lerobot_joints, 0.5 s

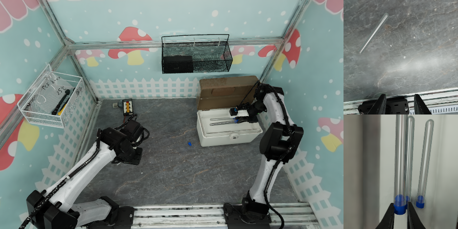R joints -13 123 117 -82 -23 -111, 424 -340 155, 12 37 -92, 98 10 16, 13. L joints -31 71 68 -78 -4 -20, 196 202 182, 15 -2 -99, -17 -99 -1, 38. Camera -108 29 884, 62 0 -78, -1 -100 -1
{"right_j1.pos": -12.9, "right_j2.pos": 122.7, "right_j3.pos": 116.6, "right_j4.pos": -82.2, "right_j5.pos": -23.2, "right_j6.pos": -111.1, "right_grip.pos": 15, "left_j1.pos": -31.1, "left_j2.pos": 71.4, "left_j3.pos": 67.9, "left_j4.pos": -78.0, "left_j5.pos": -3.8, "left_j6.pos": -19.8, "left_grip.pos": 42}

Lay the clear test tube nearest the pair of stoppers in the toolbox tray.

{"right_j1.pos": -12.8, "right_j2.pos": 123.2, "right_j3.pos": 110.4, "right_j4.pos": -77.6, "right_j5.pos": -23.5, "right_j6.pos": -110.2, "right_grip.pos": 0, "left_j1.pos": -31.1, "left_j2.pos": 71.4, "left_j3.pos": 67.9, "left_j4.pos": -78.0, "left_j5.pos": -3.8, "left_j6.pos": -19.8, "left_grip.pos": 42}
